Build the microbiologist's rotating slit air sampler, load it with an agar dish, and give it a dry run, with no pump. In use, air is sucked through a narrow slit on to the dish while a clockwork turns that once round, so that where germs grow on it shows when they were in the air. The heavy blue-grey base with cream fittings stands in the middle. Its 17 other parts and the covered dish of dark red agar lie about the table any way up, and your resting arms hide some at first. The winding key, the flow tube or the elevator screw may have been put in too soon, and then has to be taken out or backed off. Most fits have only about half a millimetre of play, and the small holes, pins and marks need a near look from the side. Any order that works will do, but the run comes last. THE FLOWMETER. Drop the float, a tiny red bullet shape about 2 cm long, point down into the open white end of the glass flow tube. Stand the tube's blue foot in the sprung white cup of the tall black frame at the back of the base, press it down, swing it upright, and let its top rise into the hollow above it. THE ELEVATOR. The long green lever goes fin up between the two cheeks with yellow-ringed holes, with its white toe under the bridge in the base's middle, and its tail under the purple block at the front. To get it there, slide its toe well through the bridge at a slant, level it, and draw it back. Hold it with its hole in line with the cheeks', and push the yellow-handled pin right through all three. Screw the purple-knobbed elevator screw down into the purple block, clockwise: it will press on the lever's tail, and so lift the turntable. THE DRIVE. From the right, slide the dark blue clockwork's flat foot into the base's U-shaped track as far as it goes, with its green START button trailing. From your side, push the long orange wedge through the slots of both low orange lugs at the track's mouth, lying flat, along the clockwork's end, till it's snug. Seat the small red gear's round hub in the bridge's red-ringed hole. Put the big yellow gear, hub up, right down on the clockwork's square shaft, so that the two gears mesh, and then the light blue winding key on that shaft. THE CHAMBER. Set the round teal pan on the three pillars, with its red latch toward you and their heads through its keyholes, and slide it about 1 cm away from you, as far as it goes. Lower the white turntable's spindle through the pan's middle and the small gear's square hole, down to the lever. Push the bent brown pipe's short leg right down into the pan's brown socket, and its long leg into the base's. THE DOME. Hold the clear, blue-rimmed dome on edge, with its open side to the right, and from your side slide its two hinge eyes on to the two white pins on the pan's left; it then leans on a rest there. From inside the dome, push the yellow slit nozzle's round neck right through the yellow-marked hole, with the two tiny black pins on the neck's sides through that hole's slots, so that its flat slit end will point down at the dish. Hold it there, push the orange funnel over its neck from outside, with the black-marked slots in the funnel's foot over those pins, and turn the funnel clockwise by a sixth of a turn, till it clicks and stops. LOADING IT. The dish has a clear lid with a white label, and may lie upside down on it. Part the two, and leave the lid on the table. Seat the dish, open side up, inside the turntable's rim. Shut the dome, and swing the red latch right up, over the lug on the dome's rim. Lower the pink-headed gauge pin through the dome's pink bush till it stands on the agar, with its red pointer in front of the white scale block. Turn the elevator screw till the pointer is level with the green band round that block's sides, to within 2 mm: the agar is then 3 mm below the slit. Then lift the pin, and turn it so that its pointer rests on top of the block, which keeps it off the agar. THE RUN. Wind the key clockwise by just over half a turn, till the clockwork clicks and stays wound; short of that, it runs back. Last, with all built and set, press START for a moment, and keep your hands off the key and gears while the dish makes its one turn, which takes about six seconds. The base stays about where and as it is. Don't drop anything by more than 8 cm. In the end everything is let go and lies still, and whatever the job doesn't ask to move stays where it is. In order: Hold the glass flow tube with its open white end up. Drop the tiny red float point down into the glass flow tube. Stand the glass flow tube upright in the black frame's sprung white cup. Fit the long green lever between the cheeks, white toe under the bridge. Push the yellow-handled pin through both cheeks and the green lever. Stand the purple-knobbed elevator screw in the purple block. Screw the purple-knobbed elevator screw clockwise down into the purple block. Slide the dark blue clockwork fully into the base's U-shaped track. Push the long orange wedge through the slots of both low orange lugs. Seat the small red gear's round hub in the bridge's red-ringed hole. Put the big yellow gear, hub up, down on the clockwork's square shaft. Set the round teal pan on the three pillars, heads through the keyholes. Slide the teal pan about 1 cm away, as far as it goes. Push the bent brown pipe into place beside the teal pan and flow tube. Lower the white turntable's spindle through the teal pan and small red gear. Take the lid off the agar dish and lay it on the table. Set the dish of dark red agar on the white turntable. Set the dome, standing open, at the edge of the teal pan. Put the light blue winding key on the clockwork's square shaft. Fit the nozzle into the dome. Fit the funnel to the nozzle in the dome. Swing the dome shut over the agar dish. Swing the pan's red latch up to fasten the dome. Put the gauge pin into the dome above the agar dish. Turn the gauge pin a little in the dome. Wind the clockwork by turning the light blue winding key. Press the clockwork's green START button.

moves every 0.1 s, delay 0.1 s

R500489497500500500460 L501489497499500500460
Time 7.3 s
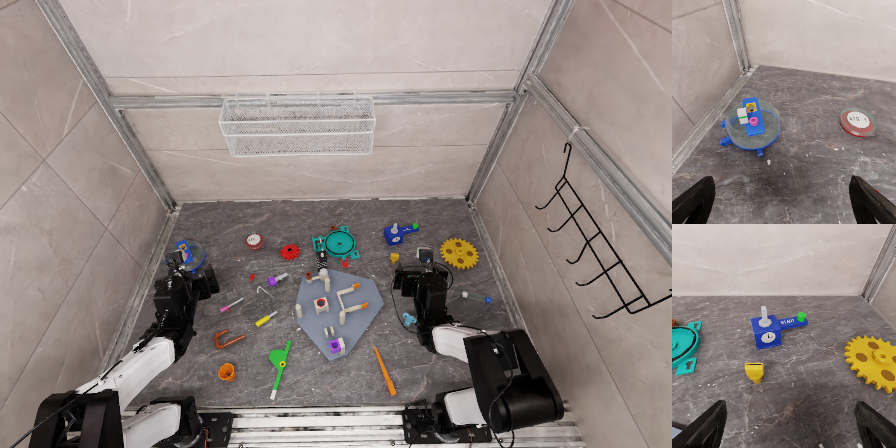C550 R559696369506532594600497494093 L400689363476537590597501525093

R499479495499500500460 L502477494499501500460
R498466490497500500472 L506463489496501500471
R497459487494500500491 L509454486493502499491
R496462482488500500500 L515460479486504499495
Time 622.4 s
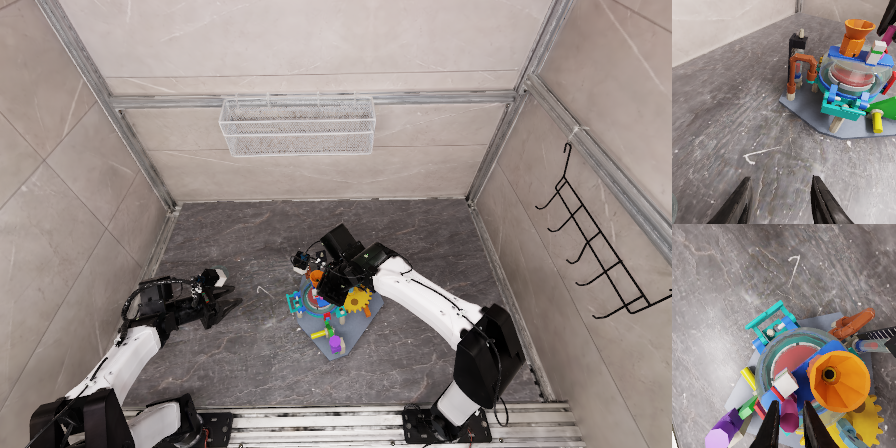C550 R490683343452586518535500594015 L435691344573543553559499419039

hold
hold
hold
R500499499500500500504
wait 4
R500498500500497500500
R500497500501494500500
R500494501501494500500
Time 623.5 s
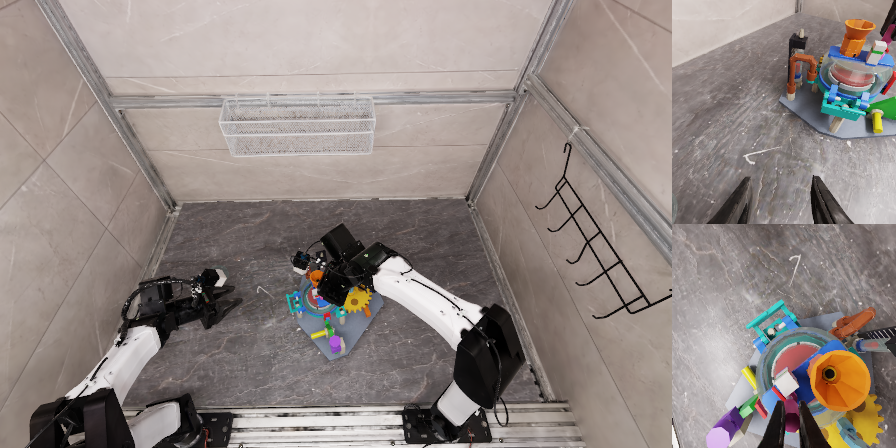C550 R490683342452586517534500594011 L435691344573543553559499419039

R500494501500496500500
R500494501
R500496501
hold
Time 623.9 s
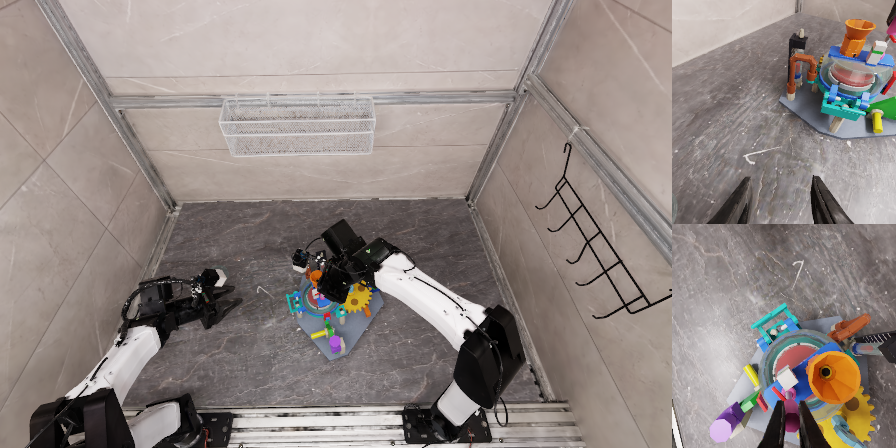C550 R490679342451586516531499595011 L435691344573543553559499419039

R500502501
R500503502
R500504502
R500504502
R500504502
R500504502
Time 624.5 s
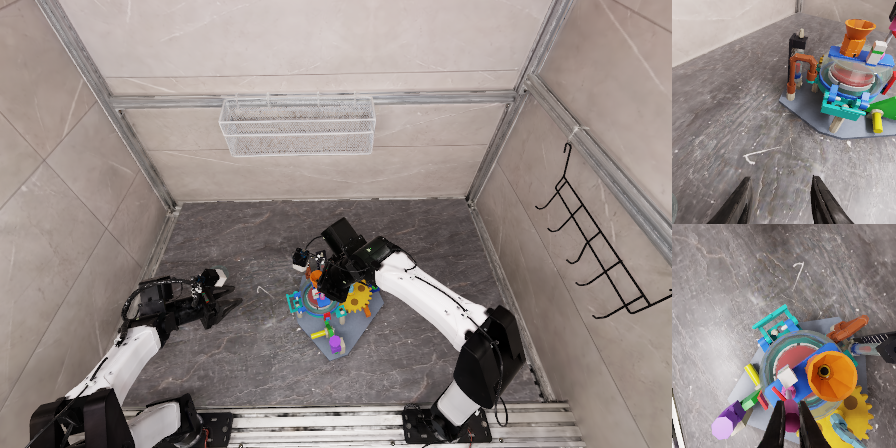C550 R490678342451586516530499595011 L435691344573543553559499419039

R500504501
R499504501
R499504501
R499503501
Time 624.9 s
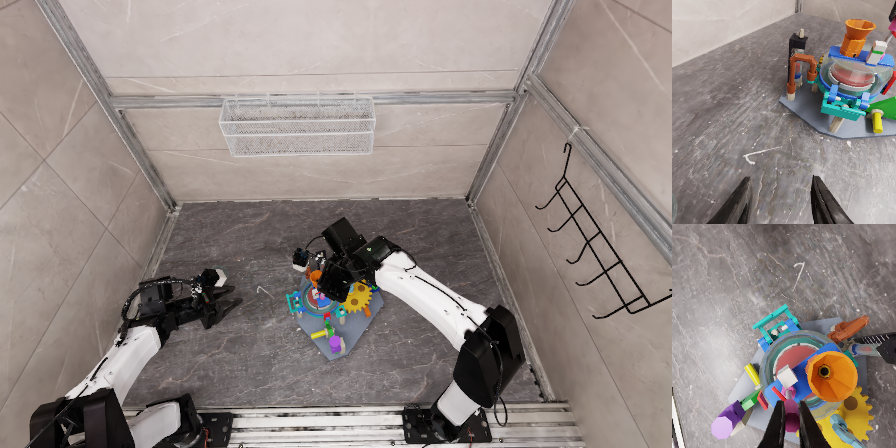C550 R490679342451586516530500595011 L435691344573543553559499419039

R500502501
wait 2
R500499501501504500500
R500499501501507500500
R500499501501511500500
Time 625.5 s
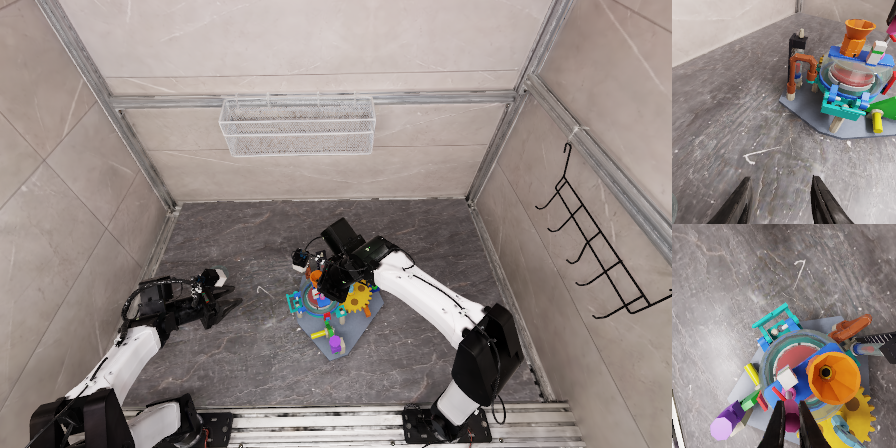C550 R490680342452586515531500595011 L435691344573543553559499419039

R501500502501514500500
R501499502502515500500
R501498502502515500500
R502495502503516501500
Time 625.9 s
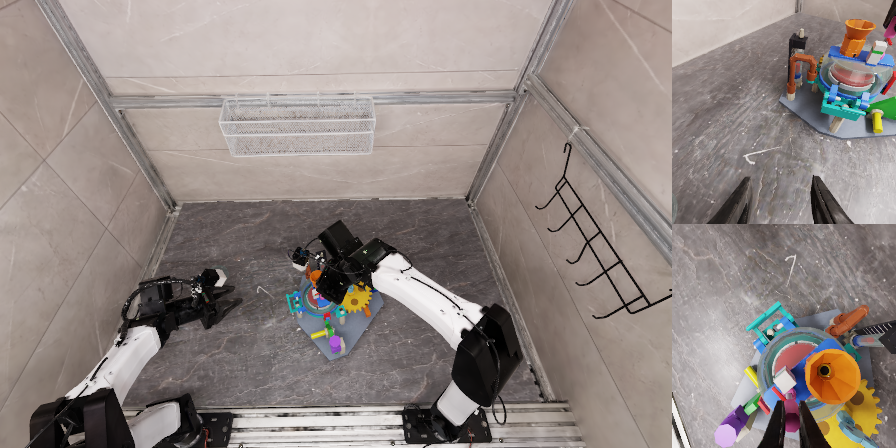C550 R490681343455587519540502591011 L435691344573543553559499419039

R502494502503516502500
R502494502504516502500
R502494502503516502500
R503494502503517502500
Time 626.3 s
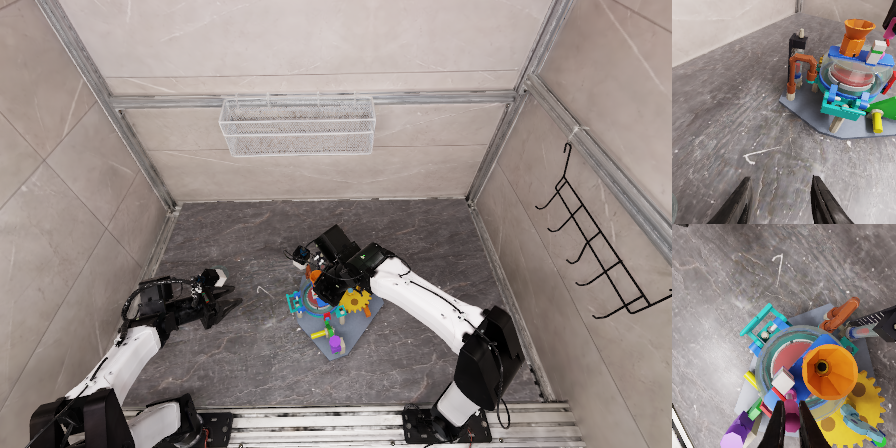C550 R490681343458587524551500586011 L435691344573543553559499419039

R503494502502518502500
R503494502502519503500
R503494503502520503500
R503494503502521504500
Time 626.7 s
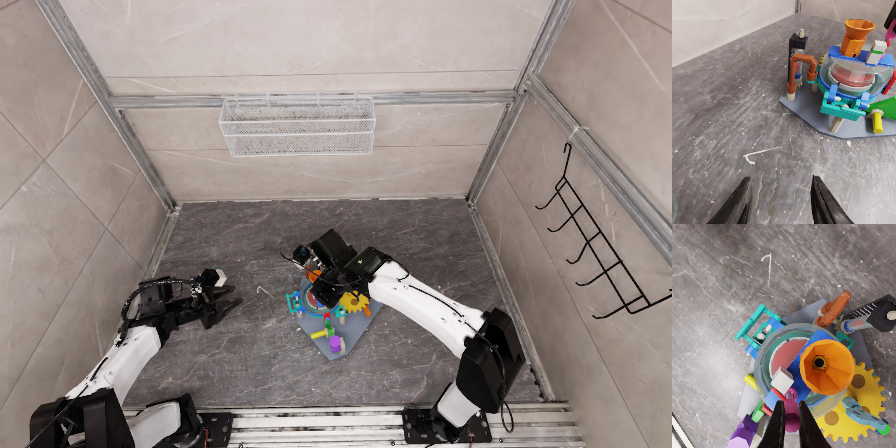C550 R490681342462588529559499581011 L435691344573543553559499419039

R503494503502522504500
R503494504502522504500
R503494504501522505500
R503494504501522505500
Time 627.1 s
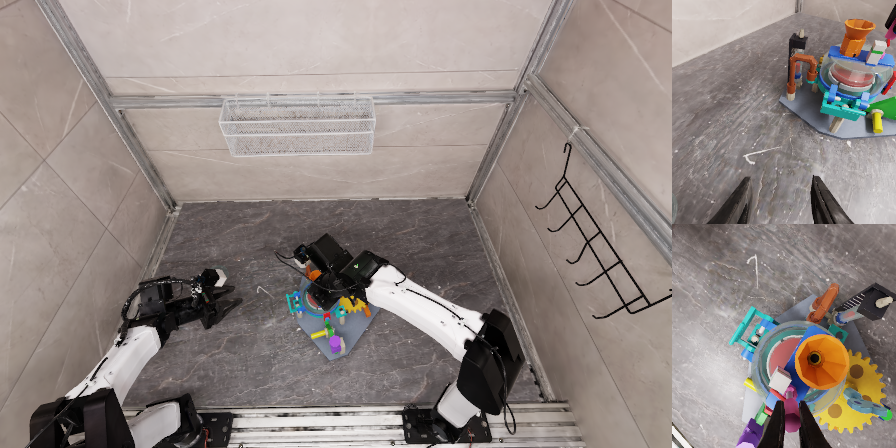C550 R490681342467588534568497573011 L435691344573543553559499419039

R502494504501523505500
R502496504501521505500
R502498504501519505500
R502498504501515504490
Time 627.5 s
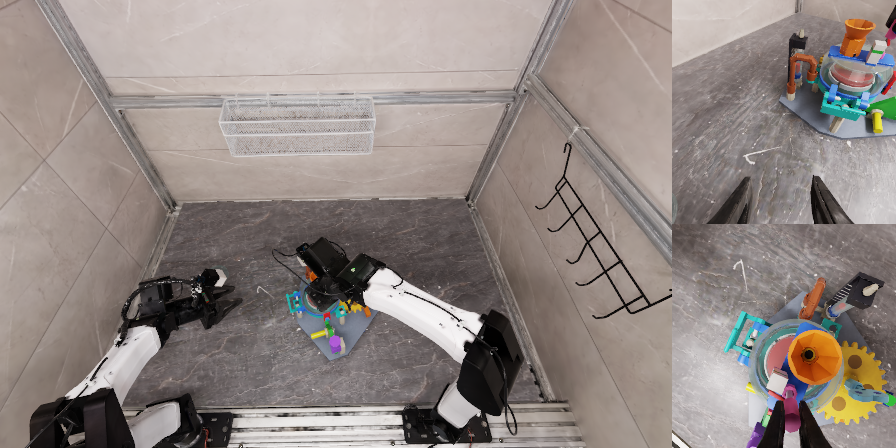C550 R491681342471588538577498564012 L435691344573543553559499419039

R501498504502512504490
R501498504502510503504
R501498504502510503500
R501498504502509503500
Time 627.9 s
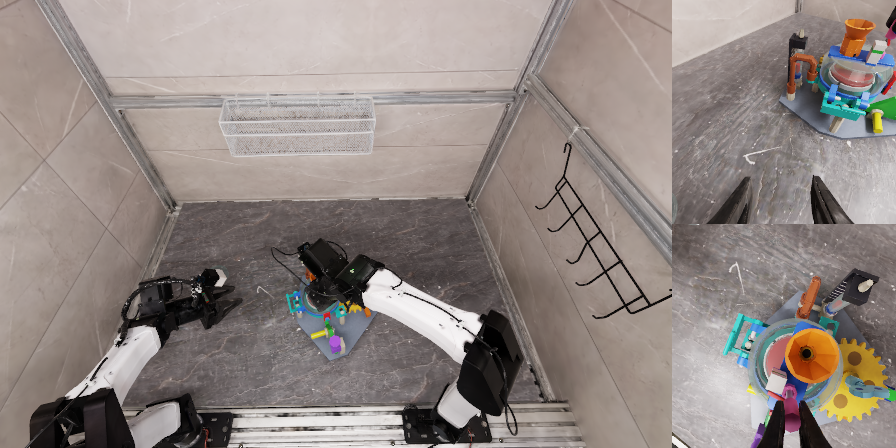C550 R491681342472587540580498560012 L435691344573543553559499419039

R501498504502508503490
R501498504502507503490
R501498504502506503504
R500498503501504503500
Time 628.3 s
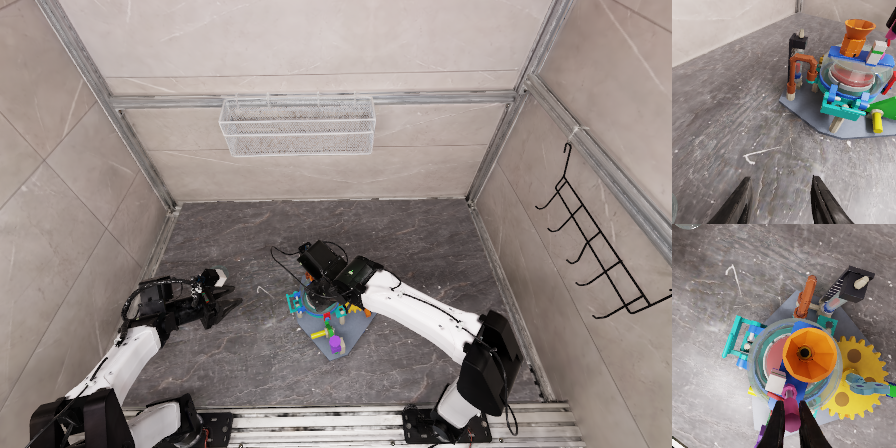C550 R491681342473587541582498557012 L435691344573543553559499419039

R499498503501503502490
R499498502
R499498502501500501504
R499498502
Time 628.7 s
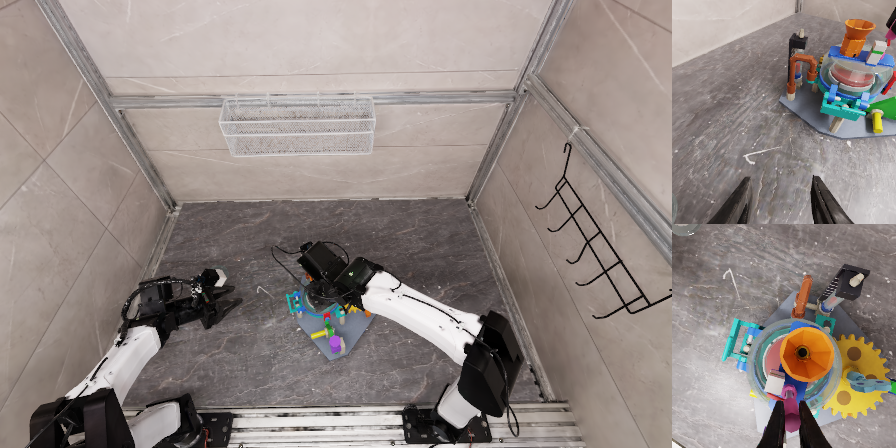C550 R491681342474587542584499554012 L435691344573543553559499419039

R499498502
R499498502501499501490
R499498502
R499498502501499500504
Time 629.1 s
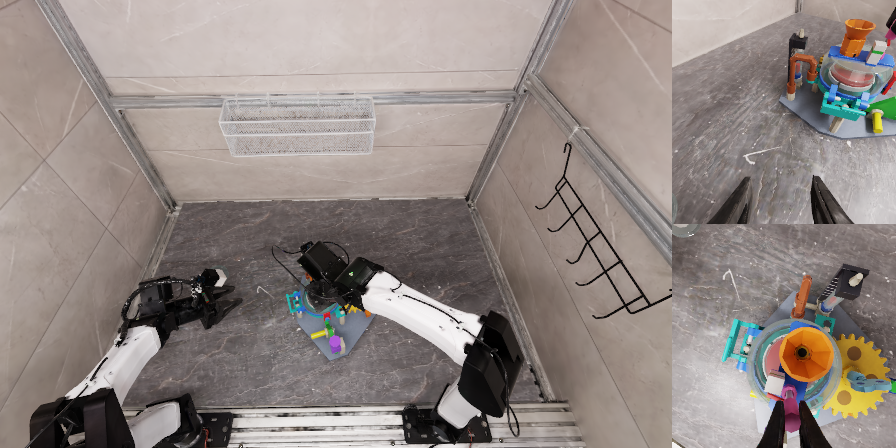C550 R491681342473587542584500553012 L435691344573543553559499419039

R499498502
R499498502501499500490
R499498502
R499498502501499500504
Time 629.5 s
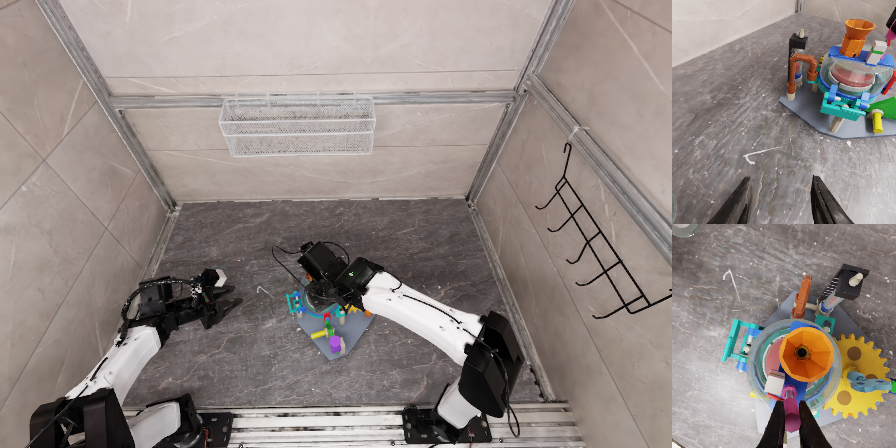C550 R491681342473587542584500553012 L435691344573543553559499419039

R499498502
R499498502501499500490
R499498502
R499498502501499500504
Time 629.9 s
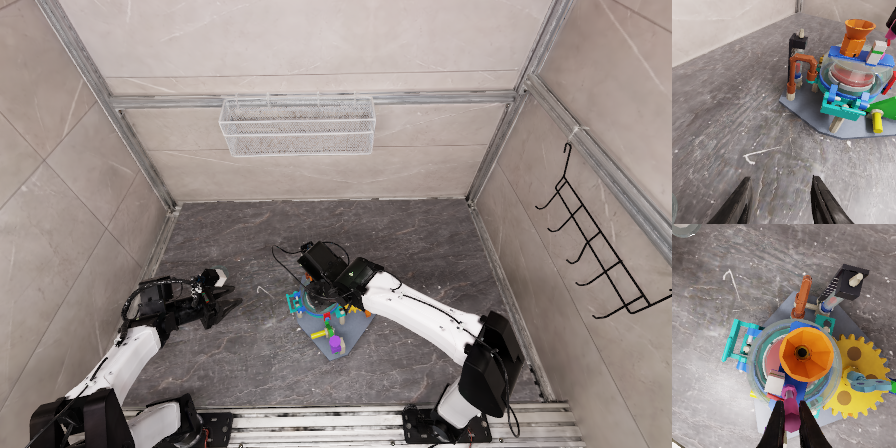C550 R491681342473587542584500554012 L435691344573543553559499419039

R499495502499497499500
R499493502498496499490
R499493502498496499490
R499493501499497499504
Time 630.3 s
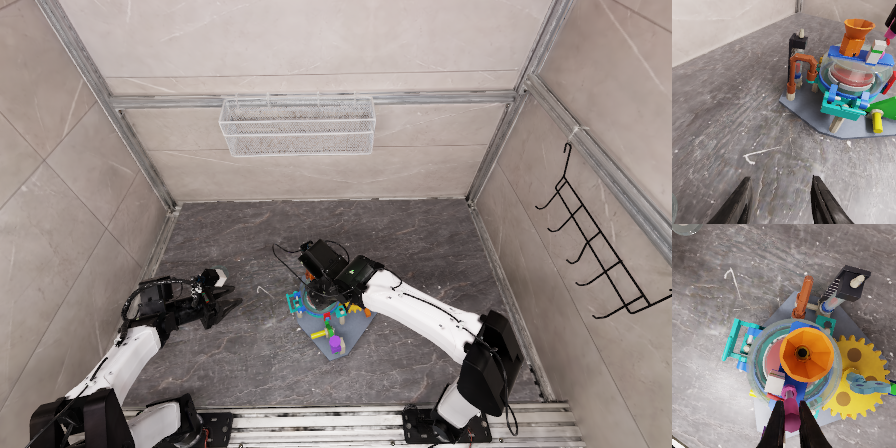C550 R491681343473587541583500555012 L435691344573543553559499419039

R499493501
R499495500500499499490
R499496500
R499497500500499499504
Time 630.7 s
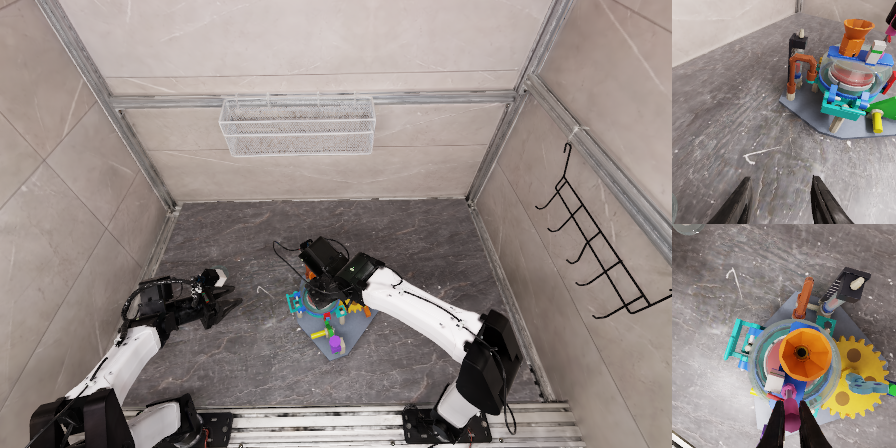C550 R491680343472587540583501556012 L435691344573543553559499419039

R499497500
R499499500500499499490
hold
R499501500500499499504
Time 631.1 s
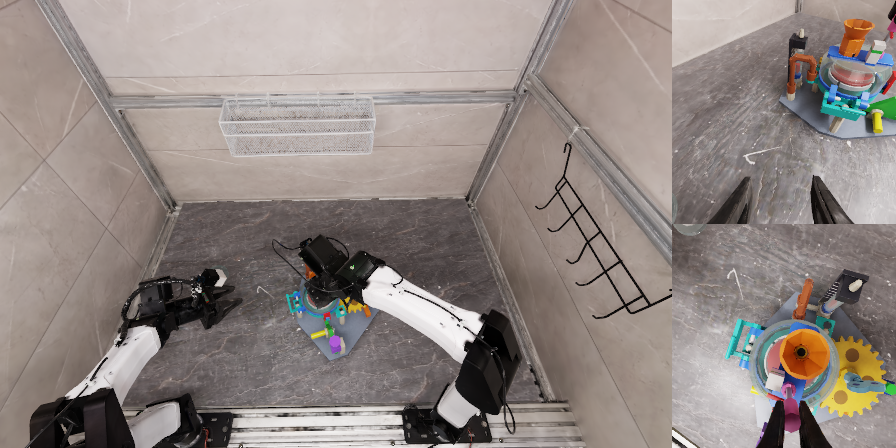C550 R491679343472588539583501556012 L435691344573543553559499419039

hold
R499501500500500500490
hold
R499501500500500500504
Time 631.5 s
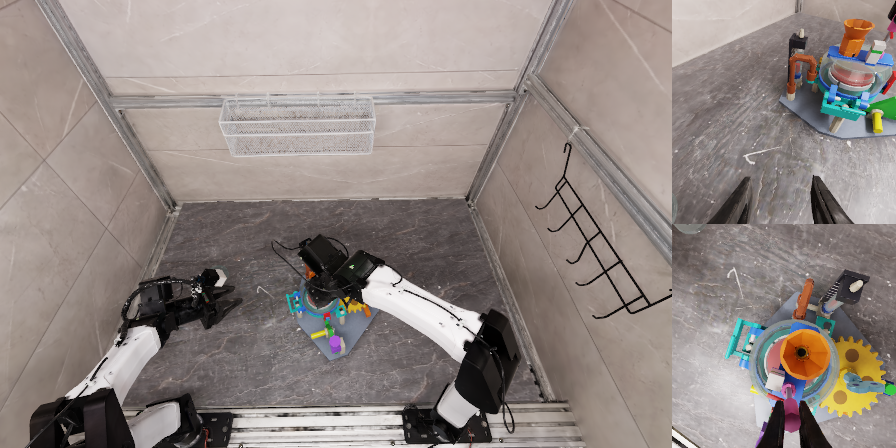C550 R491679343473588539582500557012 L435691344573543553559499419039

R499501500500504500500
R499501500500507500490
R499501500500511500490
R500501501500513500504
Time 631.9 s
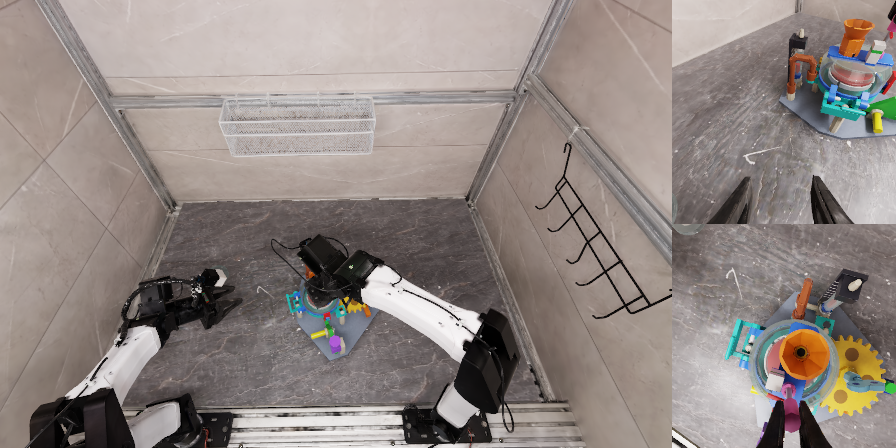C550 R491679343474588540584500555012 L435691344573543553559499419039

R501501502499514500500
R501501502499514500490
R501500501499515500490
R501500501500515500504
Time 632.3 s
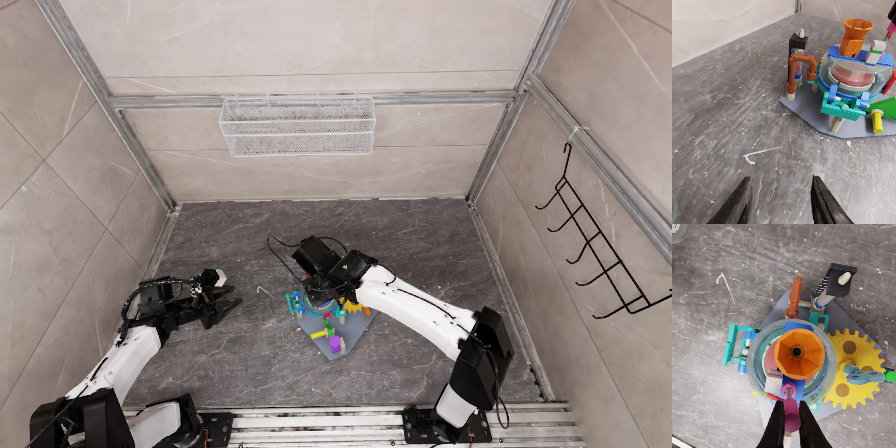C550 R491679343479589541589500545012 L435691344573543553559499419039

R501500501500515500500
R501500501500515501490
R501500501500515501490
R502500501500515501490
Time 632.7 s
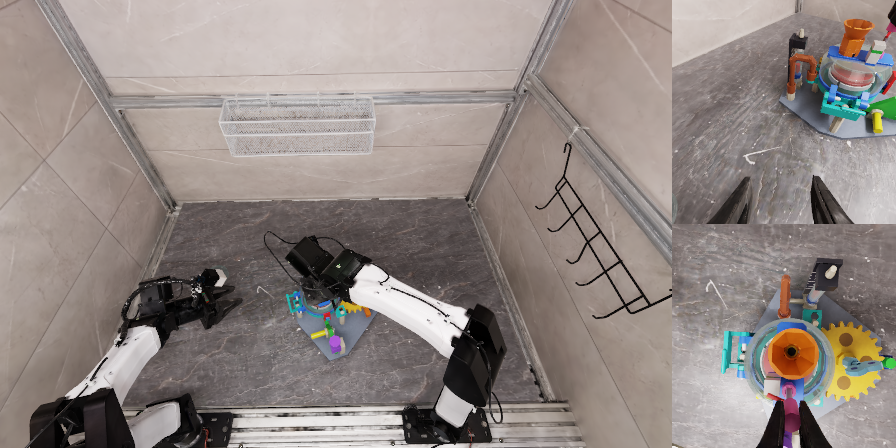C550 R491679343484589543594500534012 L435691344573543553559499419039

R501501501501514500504
R501501501501513500500
R501502501501513500490
R502502501501512501490
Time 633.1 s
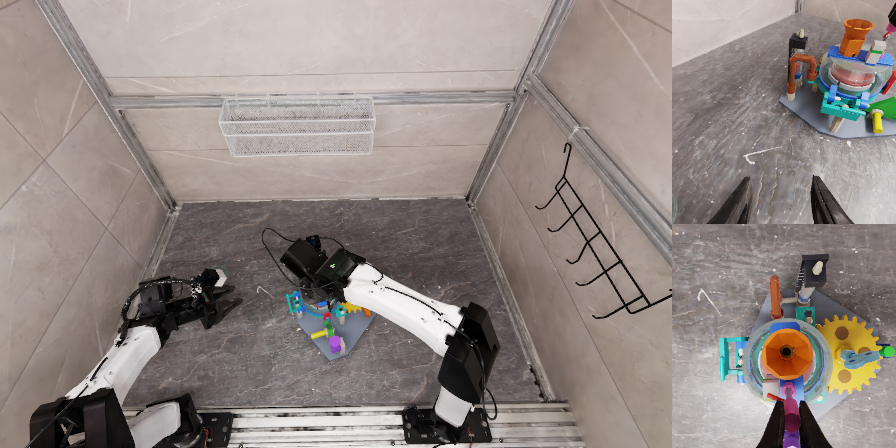C550 R491679343489589544597500524012 L435691344573543553559499419039

R502503501501510501504
R501505500501507500500
R501505500501505500490
R501505500501504499490
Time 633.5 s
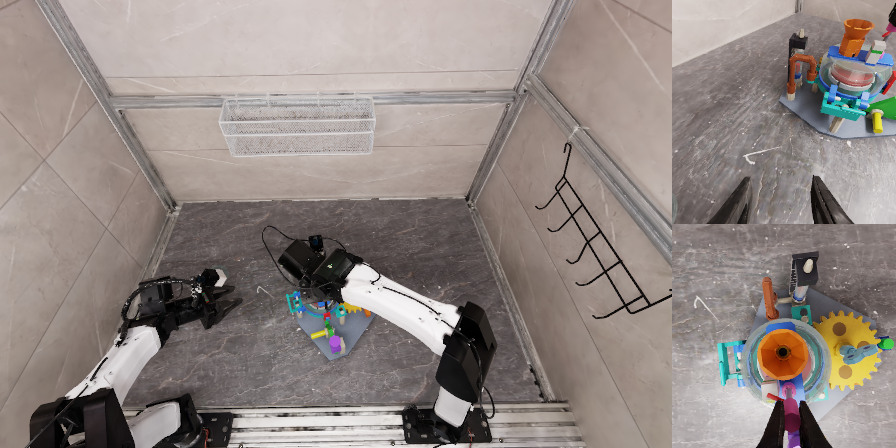C550 R491679343492589545599501517012 L435691344573543553559499419039

R501505500501503499504
R501505500
R501505501501502499490
R501505501
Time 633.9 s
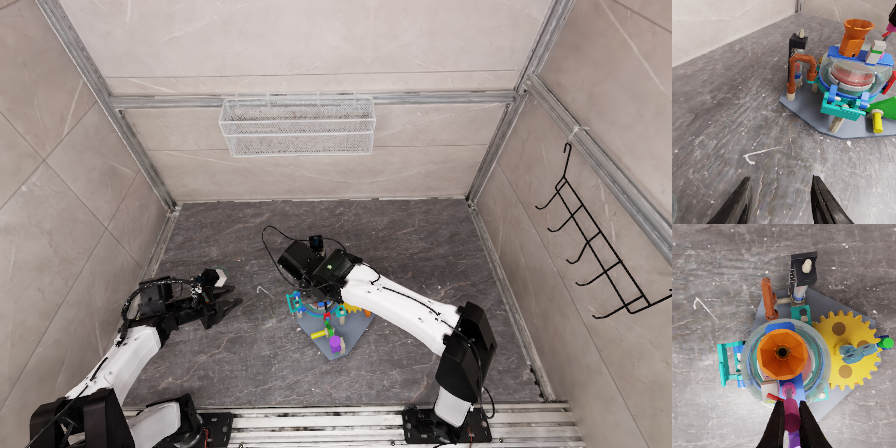C550 R491679343492589545599501516012 L435691344573543553559499419039

R501505501500502499504
R501505500
R500504500500501500490
R500504500
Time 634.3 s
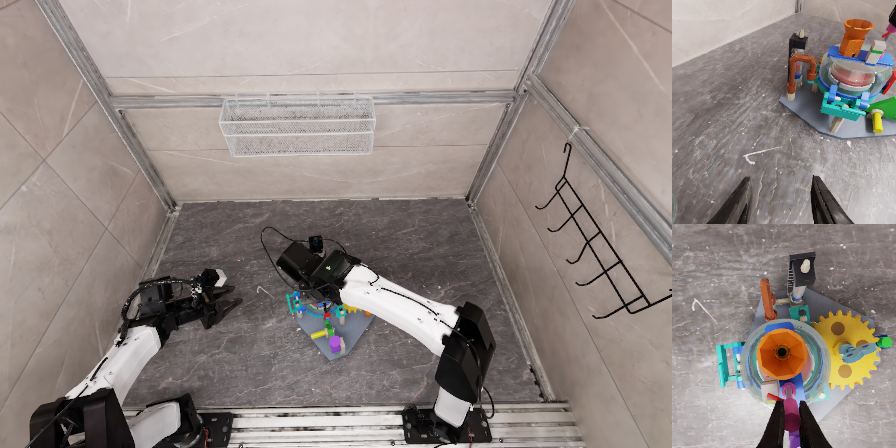C550 R491679343493588546599500515012 L435691344573543553559499419039

R500504500500500500504
R500503500
hold
R500501499500500500490
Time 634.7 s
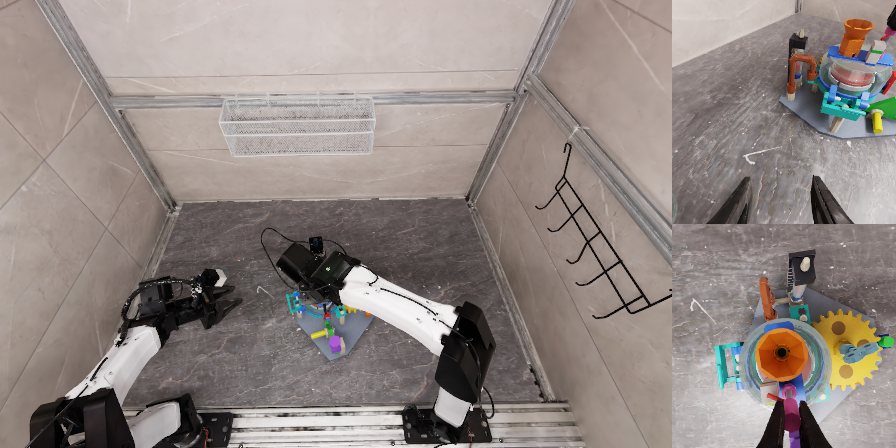C550 R491680343493588546599500515012 L435691344573543553559499419039

hold
R500500500500500500504
hold
R500499500500500500490
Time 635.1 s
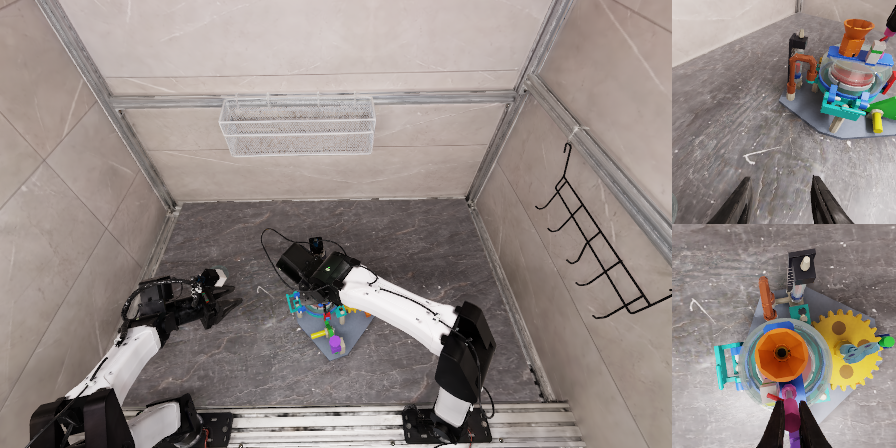C550 R491680343493588546599500515012 L435691344573543553559499419039

R500500500
R500501500499500500504
R501502500
R501503500499500500490
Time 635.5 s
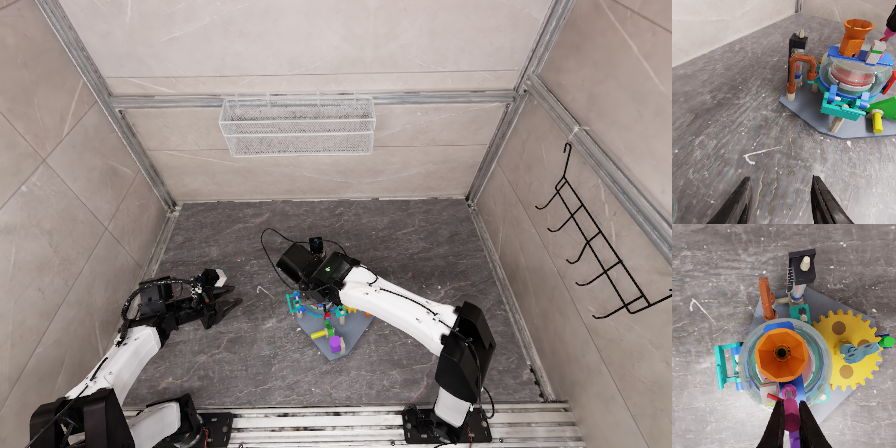C550 R491680343493588546599500515012 L435691344573543553559499419039

R501503500
R501503500499500500504
R501502500
R501502500499500500490
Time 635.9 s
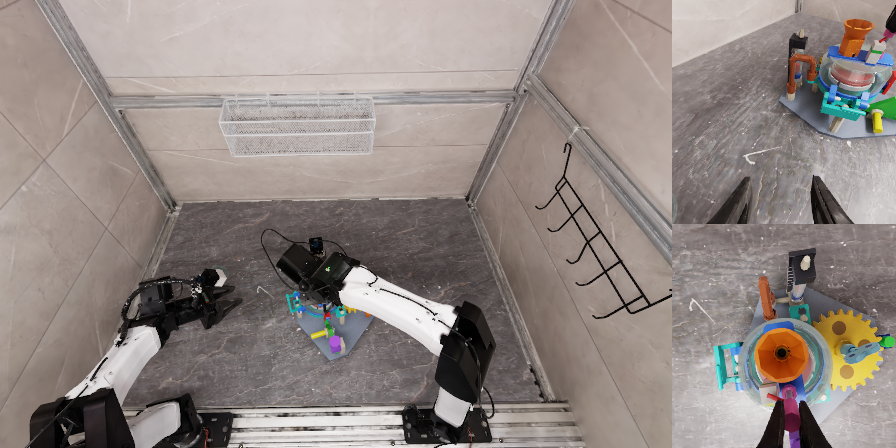C550 R491680343493588546599500515012 L435691344573543553559499419039

hold
R501501500499500500504
hold
hold
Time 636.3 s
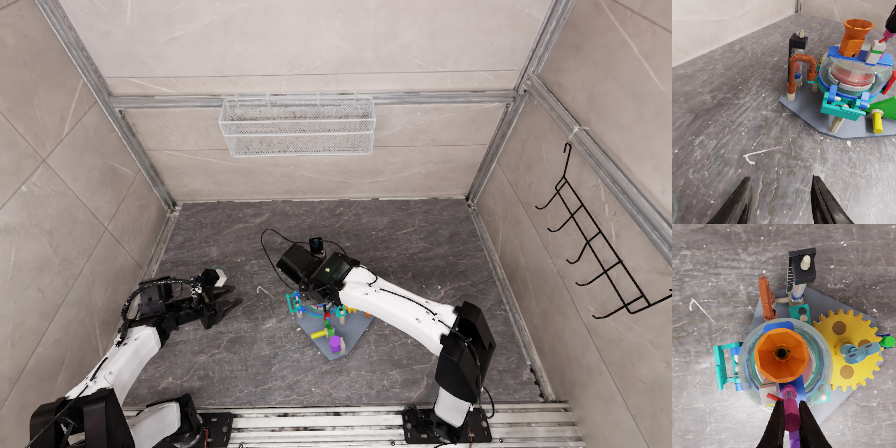C550 R491681343493588546599500515012 L435691344573543553559499419039

R501501500499500500490
R501501500499500500522
R501501500499500500523
R502502498499500500517
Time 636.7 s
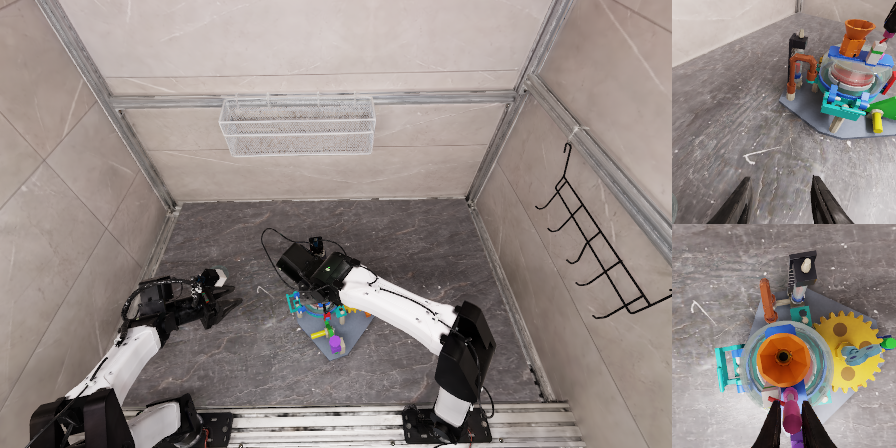C550 R490680345492588547599502514024 L435691344573543553559499419039

R505504491497499497500
R506504489496499496500
R507503490496499496500
R506502491497499497500
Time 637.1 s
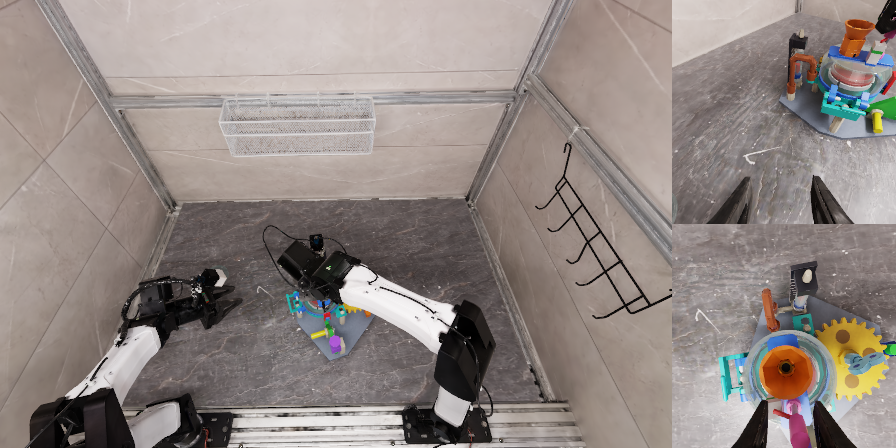C550 R490680346491587548599503513033 L435691344573543553559499419039

R504501493498499498500
R502500495
R501499496
R500499497
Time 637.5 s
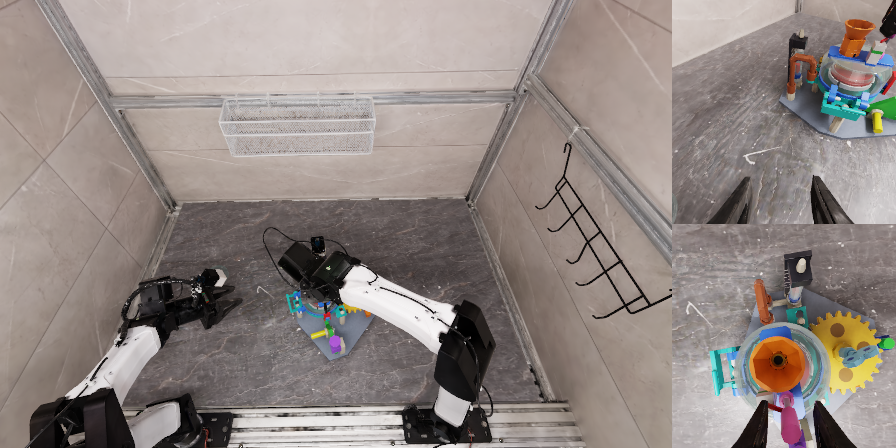C550 R492681344494589546599500513033 L435691344573543553559499419039

R499498498
R499497499
R499497500
R499497500
R500497500
R500497500
R500497501
